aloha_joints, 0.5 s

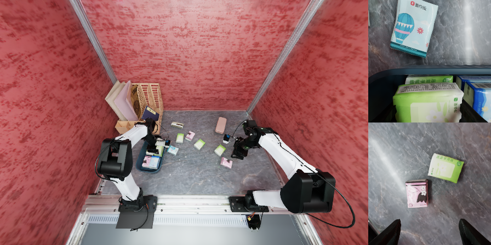R joints 2 83 64 -65 -13 -60, 262 -259 134, 10 22 -97, 88 -47 -1, 72. L joints -5 104 71 -57 15 91, 314 230 61, -4 -25 -97, -99 12 1, 65. Camera -50 58 797, 63 -1 -77, 0 -100 1
[-0.087, 1.819, 1.236, -0.990, 0.267, 1.592, 0.72, 0.028, 1.442, 1.124, -1.137, -0.234, -1.042, 0.80]

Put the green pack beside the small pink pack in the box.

[-0.091, 1.848, 1.239, -0.967, 0.259, 1.588, 0.99, 0.028, 1.442, 1.124, -1.137, -0.234, -1.042, 0.79]
